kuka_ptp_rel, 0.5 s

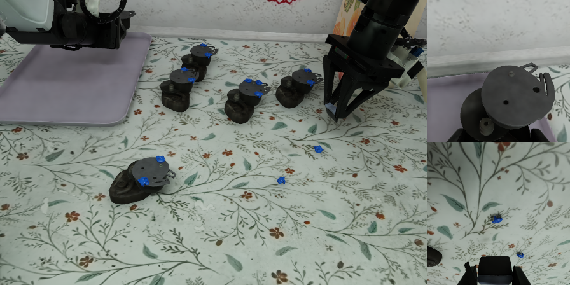R joints 15 111 85 -67 -15 87, 327 -165 93, -8 23 -97, -94 -33 0, 29. L joints -1 136 85 24 12 2, 623 249 67, 87 -24 -43, -24 -97 7, 54. Camera -141 37 413, 76 -2 -65, -1 -100 3

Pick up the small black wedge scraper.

R: GRIP(0.0)
L: PTP_REL {A1 0.07, A2 -0.13, A3 -0.74, A4 -1.12, A5 1.17, A6 1.55}
L: GRIP(12.8)
